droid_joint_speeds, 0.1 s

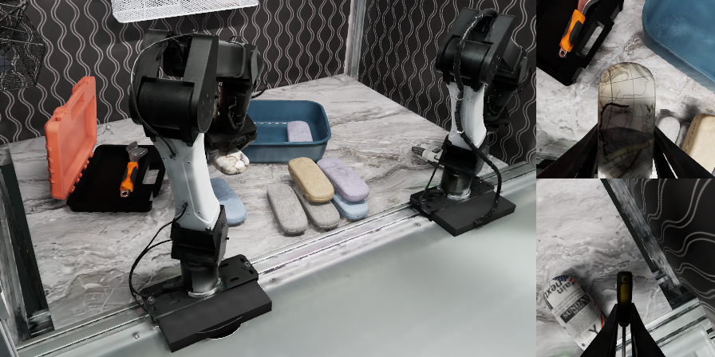R joints -69 61 31 -41 -17 -37, 121 -487 71, 37 -20 -91, -48 -87 0, 15. L joints -44 76 56 -55 -17 -47, 229 156 135, 38 4 -93, 10 -99 0, 62. Camera -608 517 667, 73 -41 -55, -48 -87 1

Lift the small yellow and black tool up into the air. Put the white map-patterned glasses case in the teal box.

[0.00, -0.01, 0.00, 0.00, 0.00, 0.00, 1.00, 0.02, 0.06, 0.13, -0.07, 0.00, 0.02, 0.78]
